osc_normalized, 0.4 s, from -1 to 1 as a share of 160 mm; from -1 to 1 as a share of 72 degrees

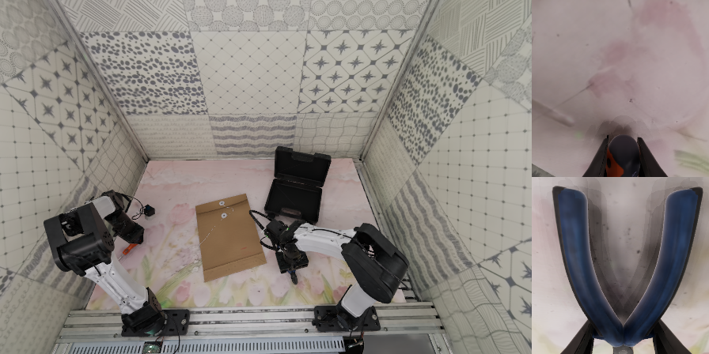R 161 -141 26, -5 -5 -100, 22 -97 3, 53. L 282 463 24, -4 -2 -100, -51 -86 4, 25. Camera -110 -42 874, 64 -1 -77, -2 -100 0

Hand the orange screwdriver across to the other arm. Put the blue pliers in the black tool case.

[0.053, 0.046, 0.174, 0.028, -0.028, -0.001, 0.74, 0.047, 0.029, 0.164, 0.012, -0.026, 0.005, 1.00]
